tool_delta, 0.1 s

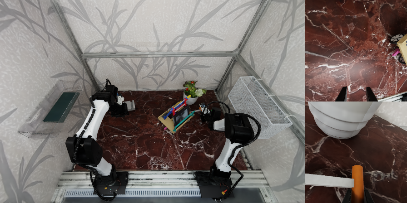R 401 855 592, -8 50 86, 90 -33 27, 15. L -182 672 449, 32 92 22, 93 -35 8, 24. Camera 888, -1 77 64, 100 1 0

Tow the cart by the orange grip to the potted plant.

R501514508506504509494 L500500500500500500501
